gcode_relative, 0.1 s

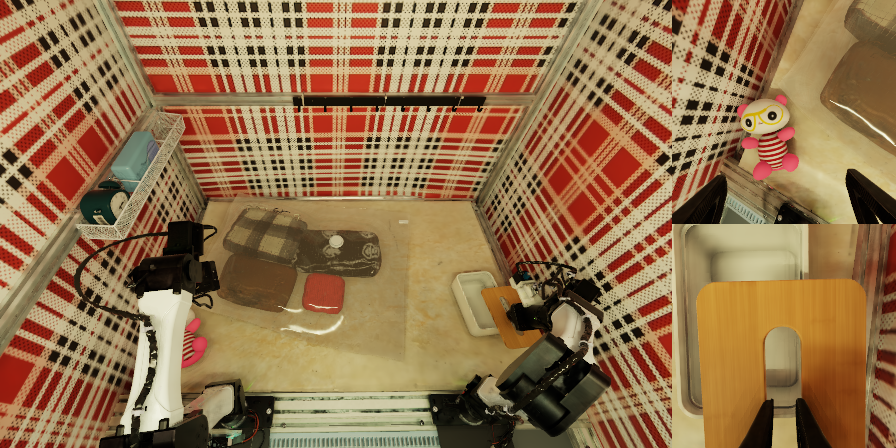R 216 -465 99, 40 4 -92, 10 -100 0, 15. L 227 398 276, 34 43 -84, 41 -87 -28, 83. Camera -107 53 912, 63 -2 -78, -1 -100 1

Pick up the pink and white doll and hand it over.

T1 G91 G1 X0.0 Y0.0 Z0.0 A0.0 B0.0 C0.0 S24.0
T2 G91 G1 X-3.6 Y-0.6 Z-14.4 A0.0 B2.3 C1.8 S88.5
